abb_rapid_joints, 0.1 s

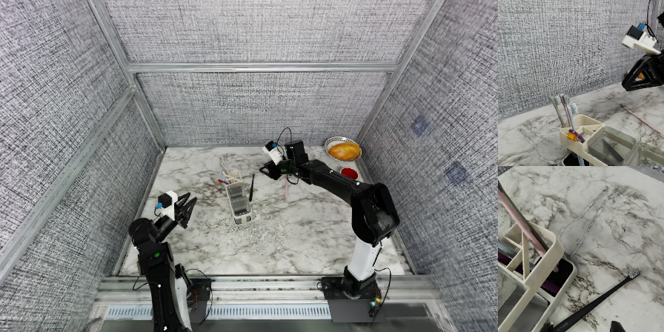R joints 26 107 81 -12 -28 -4, 431 -6 176, 43 71 -56, 76 -62 -22, 33. L joints 29 29 13 20 62 -3, 239 266 248, 82 -57 4, -57 -82 -2, 29. Camera -127 57 853, 65 0 -76, -1 -100 -1
T_ROB_R: MoveAbsJ [26.5,106.9,80.7,-12.4,-27.6,-4.4], vmax, fine, tool0;
T_ROB_R: g_MoveTo 33.1;
T_ROB_L: MoveAbsJ [29.2,28.9,13.2,19.8,62.5,-2.7], vmax, fine, tool0;
T_ROB_L: g_MoveTo 29.0;

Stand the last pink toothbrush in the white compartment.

T_ROB_R: MoveAbsJ [24.3,105.9,86.0,-26.2,-20.6,-0.1], vmax, fine, tool0;
T_ROB_R: g_MoveTo 33.6;
T_ROB_L: g_MoveTo 29.8;
